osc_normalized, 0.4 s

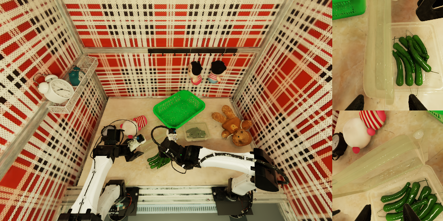R 207 73 166, 58 46 -68, 14 -87 -47, 39. L 200 202 151, 35 -60 -72, -89 -46 -4, 54. Camera -118 59 880, 64 -1 -77, -1 -100 1

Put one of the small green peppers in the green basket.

[-0.065, -0.093, 0.006, -0.182, -0.092, 0.568, 0.19, 0.051, -0.161, -0.008, -0.006, -0.029, -0.063, 0.09]
